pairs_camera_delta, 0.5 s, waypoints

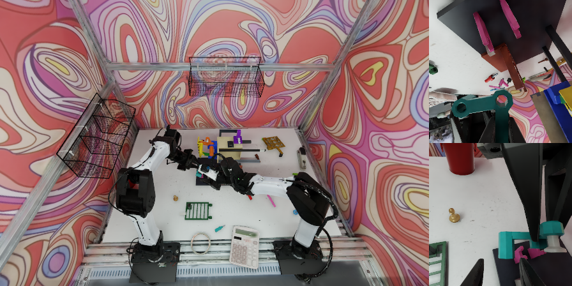R -51 164 855, -82 6 56, 27 -83 48, 35. L -79 113 862, 72 44 54, 30 -90 32, 11. Camera 890, 1 -64 -77

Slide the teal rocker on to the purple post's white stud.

R: position x=-13 y=-2 z=+14 rotation rx=+0.3 ry=+0.8 rz=+0.4 grip=+1 | L: position x=+0 y=+0 z=+0 grip=-11
